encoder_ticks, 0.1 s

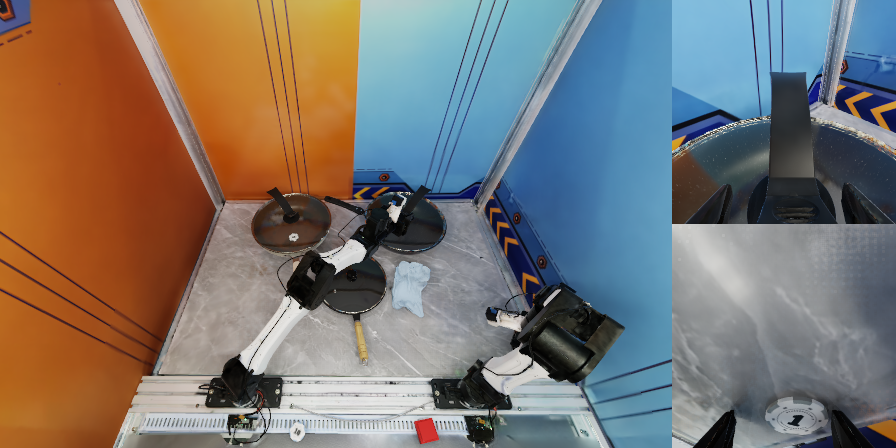R joints -49 90 44 -44 8 -105, 133 -496 16, -10 -8 -99, 82 -57 -3, 58. L joints -41 159 131 23 3 -1, 561 -189 137, 72 -69 -10, -69 -72 1, 70. Camera -145 43 885, 66 2 -75, 1 -100 -1
1486,3077,2551,1547,2139,854,58,1585,3853,3538,2304,2082,2040,70

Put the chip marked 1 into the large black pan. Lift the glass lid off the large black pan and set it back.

1483,3092,2541,1589,2137,851,58,1585,3857,3546,2281,2093,2047,70
